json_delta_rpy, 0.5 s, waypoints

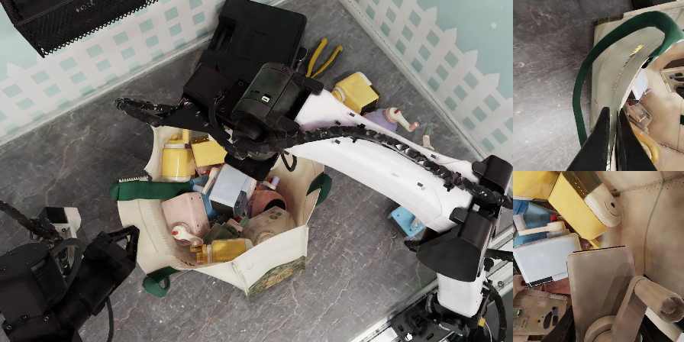R 384 -146 196, 22 -14 -96, 46 -86 23, 46. L 371 96 188, 48 -62 -62, -1 -71 71, 5. Camera 160 1 820, 29 -18 -94, -53 -85 0

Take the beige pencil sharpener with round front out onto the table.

{"right": {"position": {"x": -39.6, "y": -18.3, "z": 74.8}, "rotation": {"roll": 4.4, "pitch": -8.8, "yaw": -8.2}, "grip": 0.42}, "left": {"rotation": {"roll": 0.1, "pitch": 0.0, "yaw": 0.0}, "grip": 0.00}}
